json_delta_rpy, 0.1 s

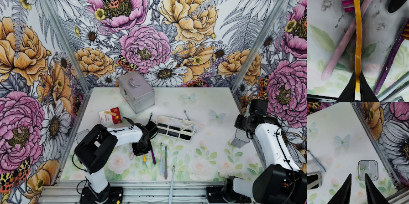R 295 -413 181, 47 -23 -85, -44 -90 0, 31. L 215 116 13, 1 0 -100, 28 -96 0, 9. Camera -140 55 883, 65 0 -76, 0 -100 0

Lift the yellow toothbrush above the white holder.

{"right": {"grip": 0.34}, "left": {"position": {"x": -0.7, "y": 0.4, "z": 6.3}, "rotation": {"roll": -0.2, "pitch": 0.3, "yaw": -0.1}, "grip": 0.00}}
